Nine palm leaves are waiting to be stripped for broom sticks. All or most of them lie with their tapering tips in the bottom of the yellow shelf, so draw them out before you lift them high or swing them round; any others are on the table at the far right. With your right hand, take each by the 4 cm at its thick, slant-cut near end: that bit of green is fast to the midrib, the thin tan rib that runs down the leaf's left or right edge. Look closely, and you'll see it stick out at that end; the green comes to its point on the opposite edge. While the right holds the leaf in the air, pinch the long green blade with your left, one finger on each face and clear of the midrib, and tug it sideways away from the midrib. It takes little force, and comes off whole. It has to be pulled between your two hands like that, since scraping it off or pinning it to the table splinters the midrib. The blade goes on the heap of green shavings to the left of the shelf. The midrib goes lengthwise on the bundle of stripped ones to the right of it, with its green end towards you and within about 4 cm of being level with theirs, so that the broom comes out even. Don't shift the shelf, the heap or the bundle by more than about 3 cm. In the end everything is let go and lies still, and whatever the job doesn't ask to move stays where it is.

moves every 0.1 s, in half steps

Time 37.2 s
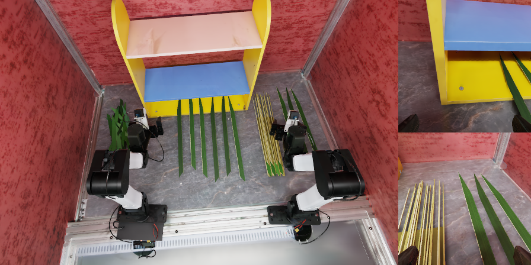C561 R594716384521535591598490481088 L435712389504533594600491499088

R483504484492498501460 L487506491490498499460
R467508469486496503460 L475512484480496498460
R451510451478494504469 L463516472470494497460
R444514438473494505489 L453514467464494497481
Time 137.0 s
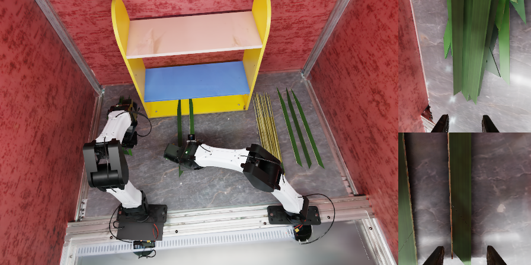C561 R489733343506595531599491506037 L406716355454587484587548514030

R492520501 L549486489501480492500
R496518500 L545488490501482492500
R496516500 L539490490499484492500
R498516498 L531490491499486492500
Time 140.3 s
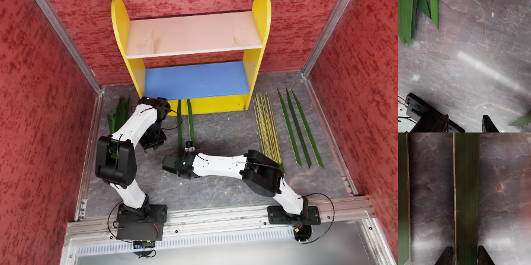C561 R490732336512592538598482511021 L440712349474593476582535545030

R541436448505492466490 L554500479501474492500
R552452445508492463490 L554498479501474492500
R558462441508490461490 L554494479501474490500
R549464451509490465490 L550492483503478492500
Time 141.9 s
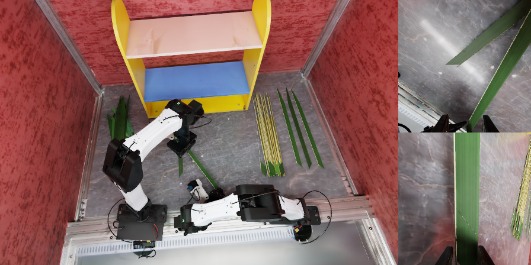C561 R514727311541556572549420535021 L475706341498598480562517577030

R517442548528458465490 L556506485492478501500
R511436553529458467490 L555508487492478501500
R503430557531458469490 L555510489492480501500
R496426558531460473490 L553512489492482501500
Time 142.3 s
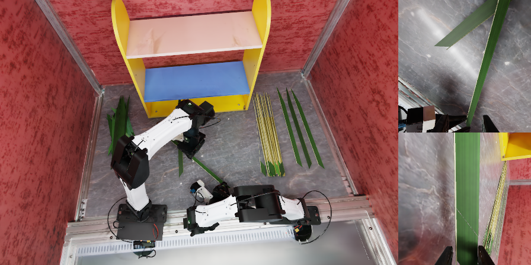C561 R517725317536539585525408531021 L485706340500598478555518581030

R489428553528466477490 L547514491492484501500
R485430549524470482490 L539514492494486501500
R485440535517478490490 L525512494494490501500
R487444529515482493490 L522510498496492502500
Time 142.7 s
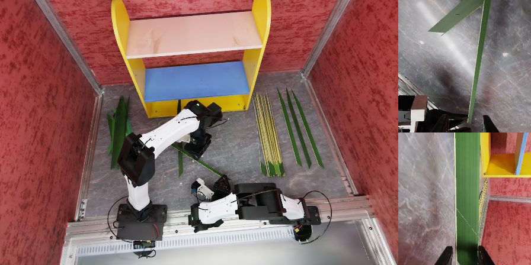C561 R517721322528527592511404525021 L490707339501597477551520584030

R486446525515484495490 L522510500496494502500
R488448525515486495490 L522512498496494502500
R490448525515486495490 L521514494494496501500
R490448525513486495490 L519514494494496501500
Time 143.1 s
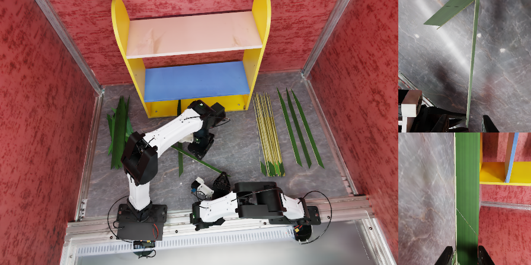C561 R517719325524521595504402520021 L493708339501597476549520585030

R490448523513486495490 L520514496494496501500
R488450519510488497490 L518512498496496502500
R487456513508492501490 L512512497
R489460511506494503490 L506510497
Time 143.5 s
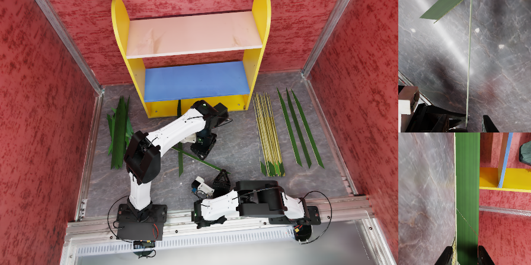C561 R516717326521517596500401517021 L495708339502597476547521586030

R491462509506496505490 L504510496
R491462507506496505490 L502510496
R493464507504498504490 L502510496
R493468505 L502508496
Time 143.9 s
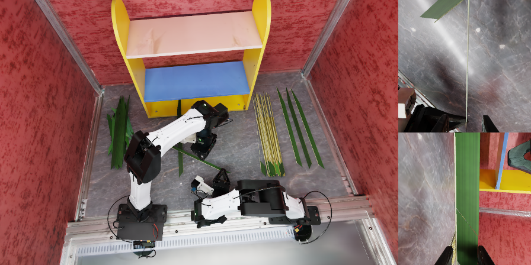C561 R516715327520516597502401516021 L495709339501597475547521586030

R496476504 L502508498
R496486502 L502504498
R500494500
hold
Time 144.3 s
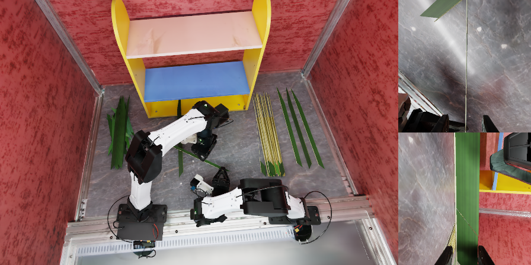C561 R515713327519515597501401515021 L496709339501597474547522586030

hold
hold
hold
L498526496
L497546494
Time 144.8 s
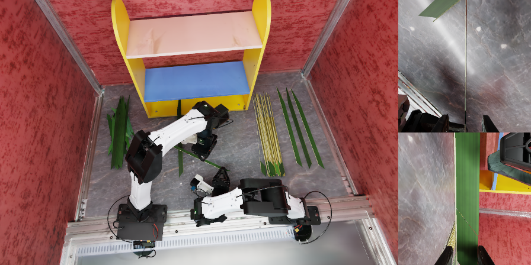C561 R515713327519515597501401515021 L496711338501597474547523585030

L497546492500500498500
L500524498
L506502505505500494500
L504494504503500494485
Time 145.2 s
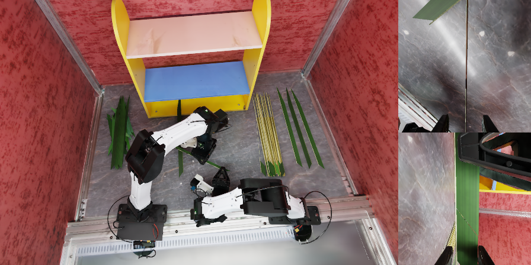C561 R515712327519515597501401515021 L495716337500596473547523585030

L500492500502500496485
L500492500502500498491
L498492500
L498492500
L498492500
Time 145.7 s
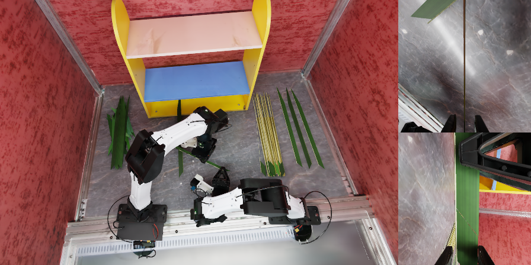C561 R515712327519515597501401515021 L496716338501596474547523585016

L498494500500500498485
L498496500500500500485
hold
hold
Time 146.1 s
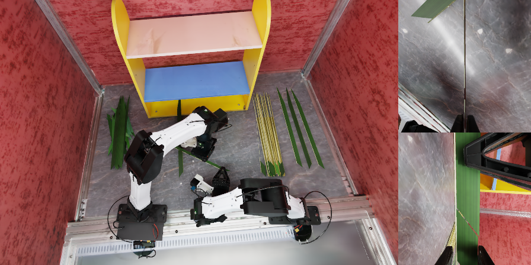C561 R515712327519515597501401515021 L496715338502597474547522585002

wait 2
L500486502
L500470504
L501450508
L501434510
L499452506
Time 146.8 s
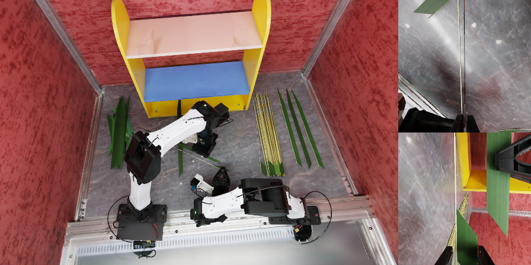C561 R515712327519515597502401515021 L497707340504597477548518586002

L492480497495502506499
L487502493491502507499
L490506497493502505499
L494508499496502504499
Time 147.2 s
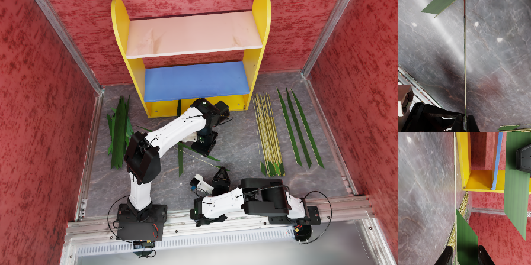C561 R515712327519515597502401515021 L496705339503597476547520586002

L496508502
L498508502
L500508502
L500506502
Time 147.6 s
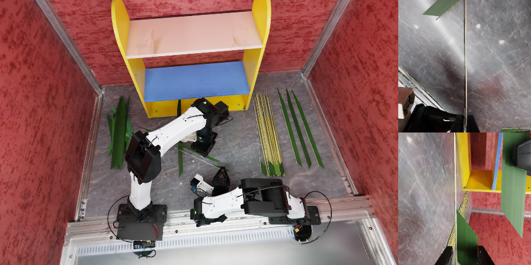C561 R515712327519515597502401515021 L496706339502597475548521585002

hold
hold
hold
hold
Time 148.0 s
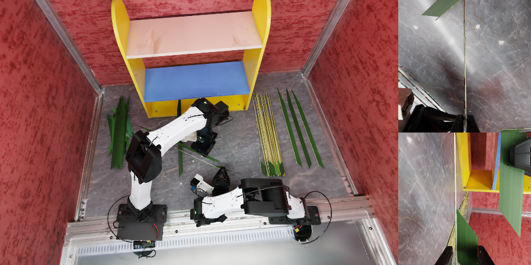C561 R515712327519515597502401515021 L496706339502597474548522585002

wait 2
R514508499499504510490 L482498502502498502499
R530514499500506518490 L463496504504498504499
R554522499499512532490 L435494508505500509499
R568520499500516546490 L413492506507502509499
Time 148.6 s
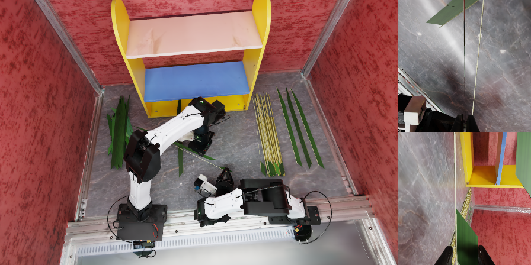C561 R521716327521516596506401515021 L491707340500596473546523586002

R548506499500514546490 L429486503509504507499
R546504500501516552490 L425486505509506507499
R550508501501516556490 L423492507509508509499
R566512502502518560490 L407498507509510513499
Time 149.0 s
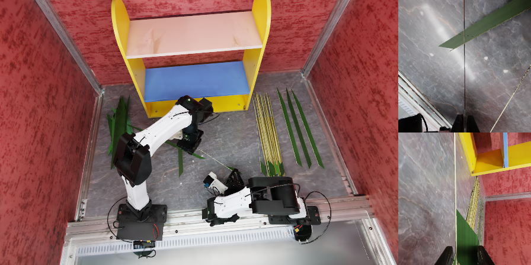C561 R529717327524520595523404515021 L482705341499597476546522586002

R568510505504518567490 L401498510509510513499
R562508506505518569490 L405496509509514511499
R560508508505518569490 L407498507509516511499
R555504509507518569490 L407502507507520511499
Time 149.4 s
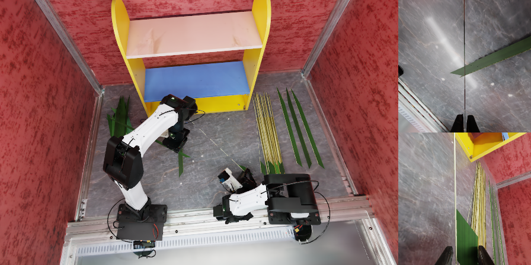C561 R542718328526526593552415509021 L466705343493597477547523585002

R555502511509518569490 L409504507507522513499
R553498515513516568490 L411506509505524511499
R553496517515516568490 L412508512505526511499
R548490521520516566490 L412508514505530511499
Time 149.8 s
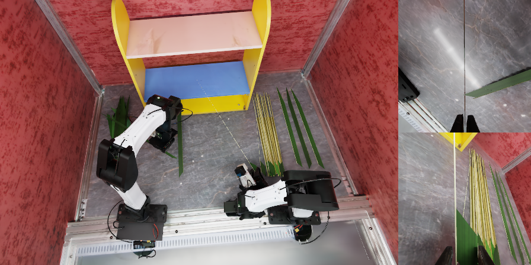C561 R554719330526530592574433500021 L453706345488596477552526581002

R546484523522516564490 L412510516505534511499
R545476529524518563490 L410512517503540510499
R547472533524518561490 L406514517503544512499
R528474525522512544490 L430508515503538510499
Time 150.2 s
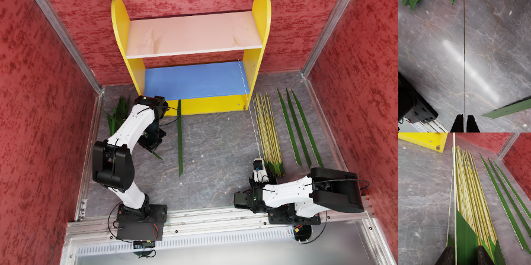C561 R564718333528532591590458486021 L440708346482595475562530572002

R522476526513512535490 L430508515503542512499
R523476528505514529490 L422508518501548512499
R528478525504514524490 L428508515501540512499
R524488518490510523490 L420510516501542514499
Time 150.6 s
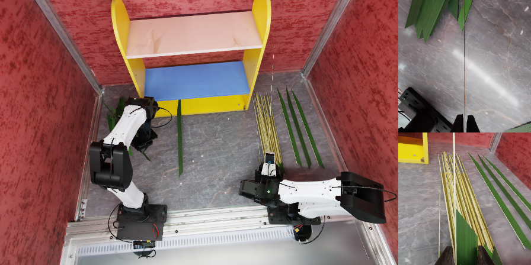C561 R568715337531534589594475477021 L430710348476594476573534559002

R521502514474506520490 L418510518500548516499
R519506510476504516490 L430508517501540514499
R514514503468496517490 L424508519503538514499
R512522499460490516490 L421512522505540515499
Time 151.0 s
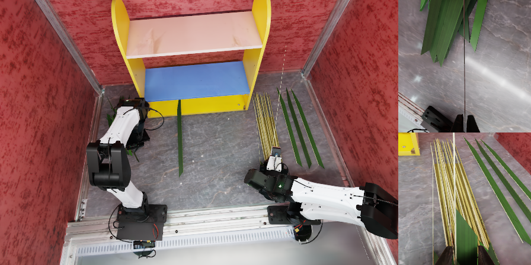C561 R572715338532546583595480475021 L421712349470592476580538546002

R518524498454488520490 L410520519502540516499
R517528494450482521490 L405520523504542517499
R509534489446472519490 L405522529508542517499
R503532486448468519490 L405522531510540517499
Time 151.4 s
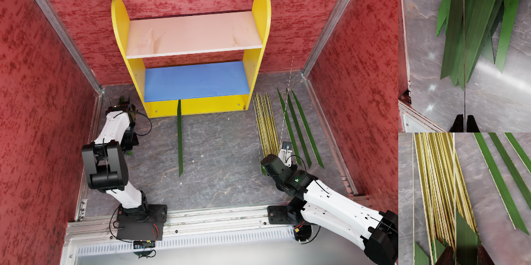C561 R581719339528567568596484476021 L409716349464591478585542532002

R485520488464468517490 L431512529511532515499
R479514490470464515490 L437510532511528515499
R481510492474466516490 L443510531513526513499
R492504497478474516490 L443514525511522513499
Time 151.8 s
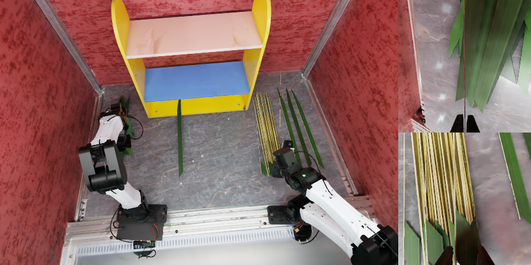C561 R584724336517583552599487489021 L399720351459590484588543520002

R488500501485476515490 L448510521511518513499
R484498502489476511490 L457504526511516513499
R485498505493478509490 L461504524511514513499
R489496507497482510490 L466504521511510511499
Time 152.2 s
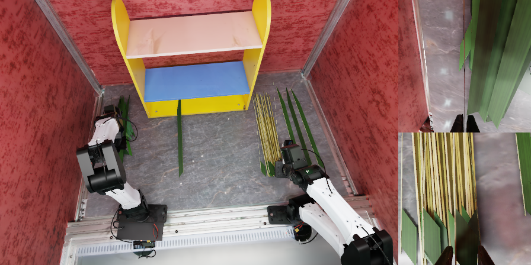C561 R584726335510589544600491497021 L394722352457590488588544515002

R491492509499484508490 L468506515509508511499
R491490511499486508490 L470506515509508511499
R491490511499486506490 L472506515509508511499
R493488513501488506490 L472506515507506511499
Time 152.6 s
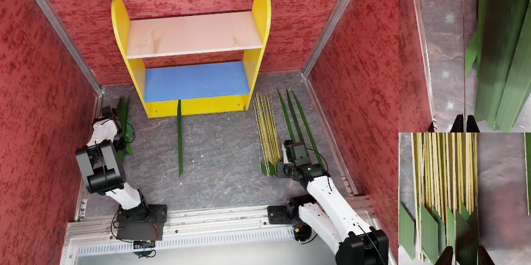C561 R585727335507591541600493500021 L391723353456589489589545512002

R493488513503490506490 L477502514507504511499
R493486513508492505490 L483502512507504509499
R490484515510494505490 L485502511507502509499
R490484517510496505490 L487502511507500509499
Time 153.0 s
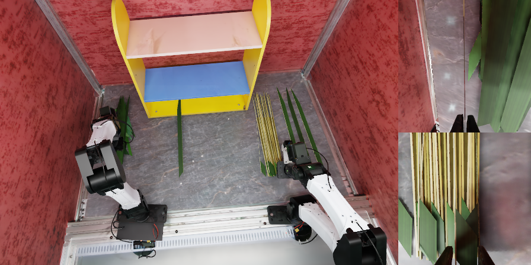C561 R585728334505593538600493503021 L390723353456589491589545511002

R490484517510496505490 L489502509507500509499
R492484517510496503490 L489502509507500509499
R494484516510498503490 L491500507505500507499
R495488514510498503490 L493496509505500507499
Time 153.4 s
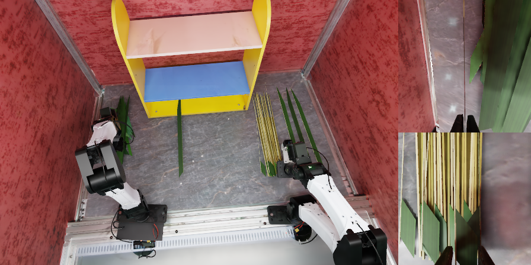C561 R584727335504592539600494504021 L389724354454588492588547511002

R497492512508500503490 L495494508
R499496508 L498496504
R500498504
hold
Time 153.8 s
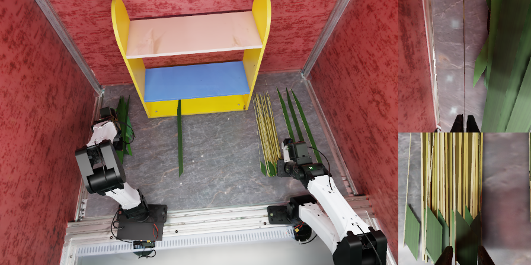C561 R584726336503591542600495504021 L388724354452588493587548512002

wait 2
R504512498488500499490 L502506498496500498499
R506524499478500498490 L500512498492500497499
R506526499476500498490 L500516498490500497499
R502526496476500500490 L500520498488500497499
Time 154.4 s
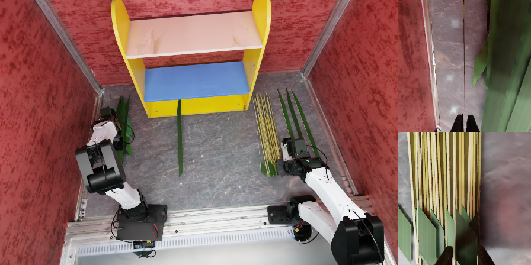C561 R585729336504594534600494504021 L388724354452588493587548512002

R498512496488498501518 L500518500490500499529
R498502500494498501518 L500510502492500499529
R498502498498498500515 L500506502496500500520
R500502496 L500504502
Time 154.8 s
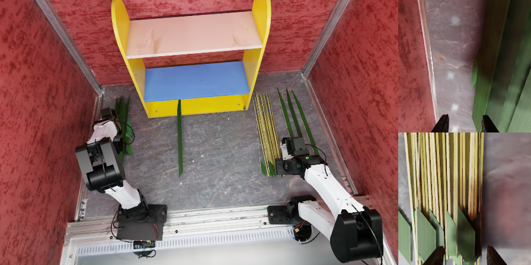C561 R585730337503595530600495504037 L388726354452587490587549511030

R501504494 L500504502
R501504494 L500504502
R501490494 L500474502
R501478494 L500442502
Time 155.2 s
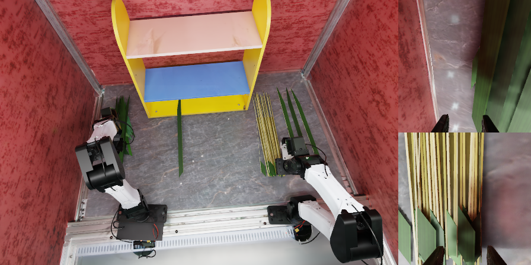C561 R585729337503595530600495504037 L388725354453587489587548510030

R501466494 L500414502
R501472492 L502428496
R479478488 L505452486
R455482486494500499500 L508478483
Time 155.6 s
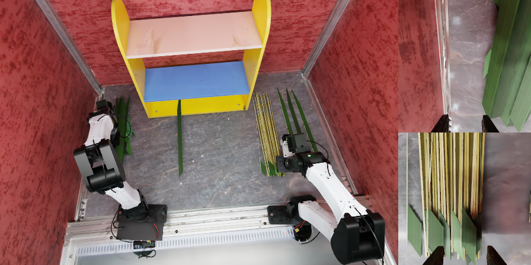C561 R582724338502595531600495507037 L387716356452587489587549510030

R431482487494502499500 L505488486
R427484491494508499500 L503488492
R426490493494514497500 L502488496
R458496494496518496500 L502488498
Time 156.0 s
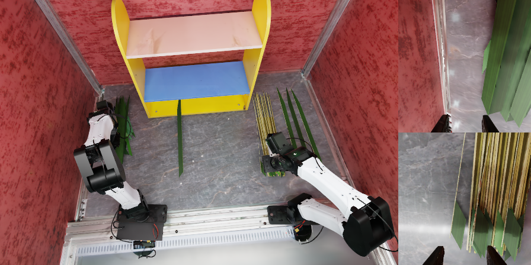C561 R567721337499596529599496514037 L388716354453587488587548509030

R458498496498520496500 L502488500
R452498497500520496500 L500490500
R432498497500514496500 L500494502
R450498499500514498500
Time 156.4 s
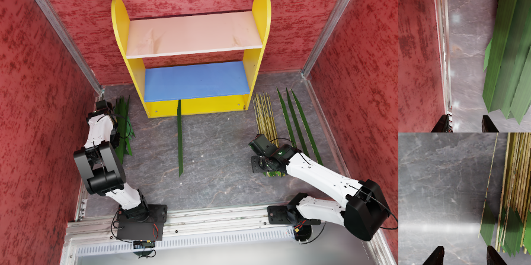C561 R557721336501596528599496513037 L388715354453587489587548510030

R451498503502516498500
R443498505502516496500
R425500503502512496500
R445500503504512498500
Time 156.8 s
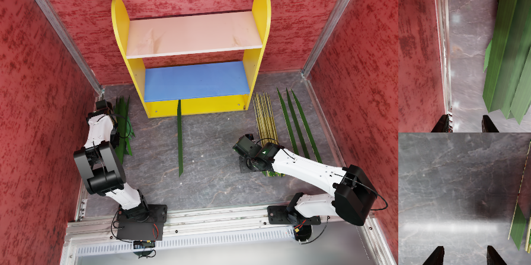C561 R545721336501596527599495511037 L388715354453587489587548510030

R449500505504514498500
R443500505504514496500
R425500505504510496500
R448502501502510496500
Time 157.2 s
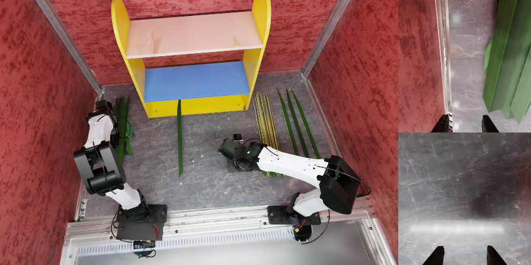C561 R533721336501596528599496510037 L388715354453587489587548510030

R452502501503510494500
R445502503505510494500
R430502499503508492500
R452504497503508492500
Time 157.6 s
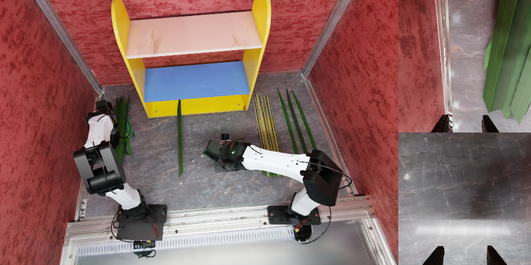C561 R520721337499596528599498510037 L388715354453587489587548510030

R456504500503510492500
R456504498503510490500
R438506498503508490500
R456508496503506490500
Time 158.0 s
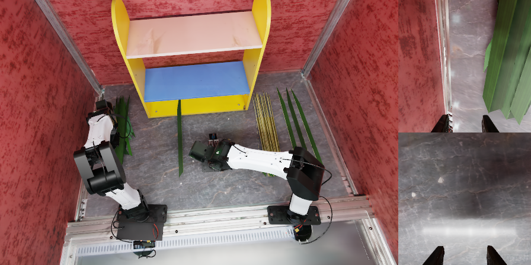C561 R508720337499596529600499509037 L388715354453587489587548510030

R460508496503506490500
R458510498501508488500
R438510500503506488500
R458512498503506488500
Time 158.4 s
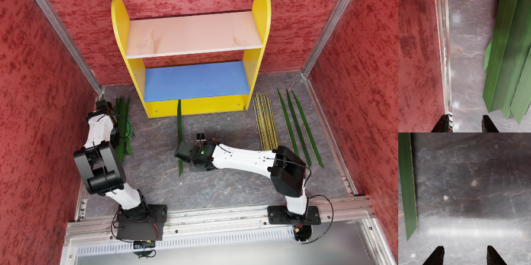C561 R496720337498596529600500509037 L388715354453587489587548510030

R464516495503506486500
R462518494503506486500
R446520499503504488500
R462522496503504486500
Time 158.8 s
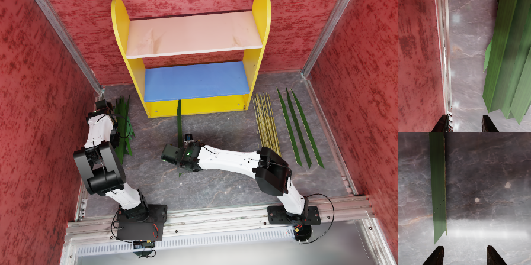C561 R484721336497595530600500510037 L388715354453587489587548510030

R476526496503504486500
R486526497504504484500
R486528499503504486500
R490528497503504486500
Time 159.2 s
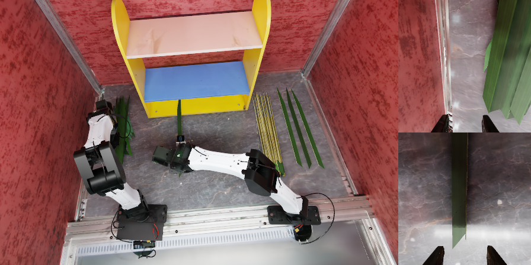C561 R477723336497595530599499510037 L388715354453587489587548510030

R498526498503504486500
R502524498505504486500
R502522498505504488500
R502522498505504488500
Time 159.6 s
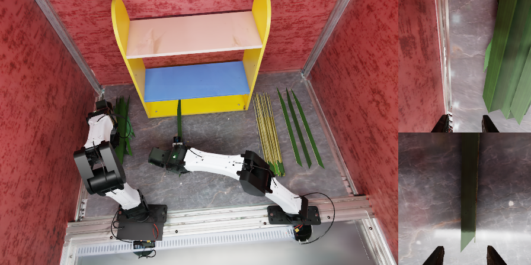C561 R474724336498595530599499511037 L388715354453587489587548510030

R502522498503504488500
R502522500503504488500
R510522499503504488500
R514520497503504486500
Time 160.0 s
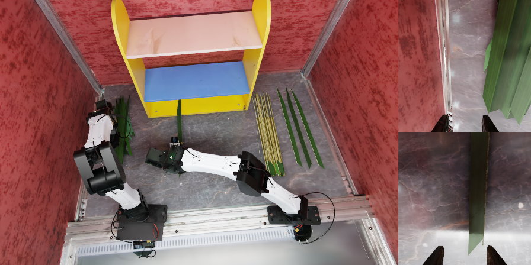C561 R472725336498595531599499511037 L388715354453587489587548510030

R518518498503504486500
R518518498503504488500
R520520498503504488500
R520520498503504488500
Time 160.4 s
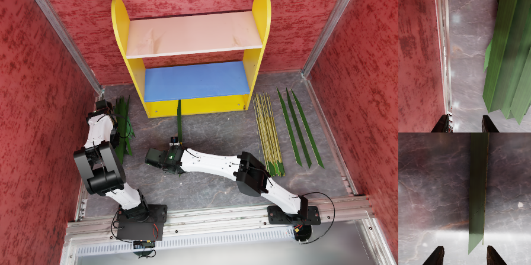C561 R472725336498595531599499511037 L388715354453587489587548510030

R518520498503504488500
R516518498503502490500
R512514499501502494500
R508506501
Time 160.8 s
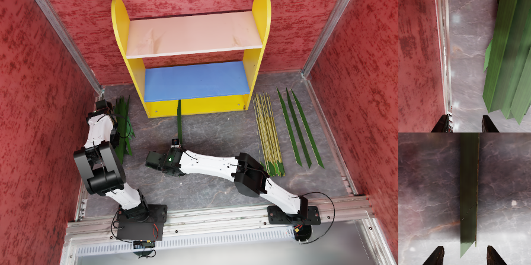C561 R474727335503595532599493509037 L388715354453587489587548510030

hold
R498496502
R498496502
R498496502
R498496502
R498496502
R498496502
R498496502
R496496500
R496496500
R496496500
R498496500
R498496500
R498496500
R498496500
R498522504 L527500495501496490500
R499542508 L549498491502492482500
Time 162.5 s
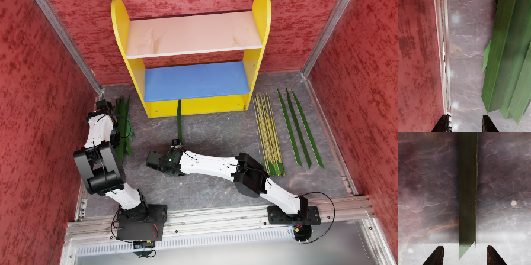C561 R474728335504595532599493509037 L388715354453588489587548511030

R501546508 L551498489502492482500
R499536506 L552496483502492482500
R497524506 L548494479502492482500
R500520502 L546490478502492484500
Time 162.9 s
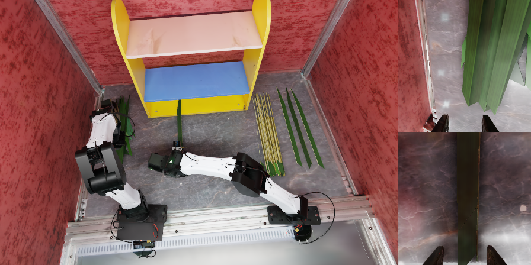C561 R474733336503595532599494509037 L395716354461591489590540514030

R502520500 L542490480501494486500
R504516500 L536492479501494488500
R504514500 L530492481501494488500
R504514500 L528492481499494490500
